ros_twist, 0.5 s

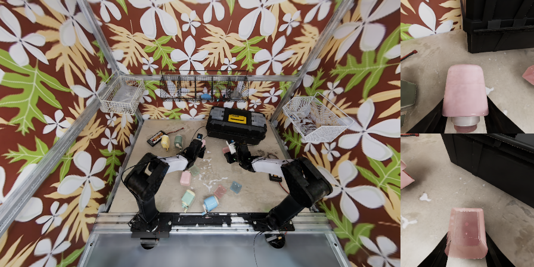R 385 -134 40, 64 27 -72, 39 -92 0, 53. L 418 64 71, 76 -26 -60, -33 -95 -1, 54. Camera -44 63 795, 63 0 -78, 0 -100 0

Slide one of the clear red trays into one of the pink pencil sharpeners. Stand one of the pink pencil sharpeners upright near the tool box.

right_twist: {linear: {x: -0.133, y: 0.016, z: 0.046}, angular: {x: 0.02, y: -0.02, z: 0.52}}
right_gripper: {position: 0.012}
left_twist: {linear: {x: -0.086, y: -0.005, z: 0.044}, angular: {x: 0.00, y: 0.00, z: -0.51}}
left_gripper: {position: 0.013}
